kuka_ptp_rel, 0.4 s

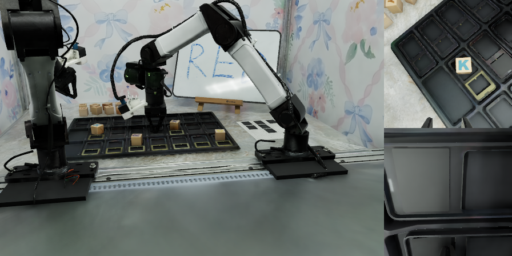R joints 53 131 103 -60 1 -37, 270 50 20, 2 2 -100, 100 0 2, 1. L joints 17 56 44 -48 25 51, 247 299 154, 54 -28 -79, -62 -77 -15, 27. Camera -756 90 373, 93 -15 -32, -16 -99 0

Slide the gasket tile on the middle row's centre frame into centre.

R: PTP_REL {A1 2.20, A2 -2.95, A3 -5.91, A4 2.91, A5 0.10, A6 2.20}
R: GRIP(2.1)
L: GRIP(26.9)
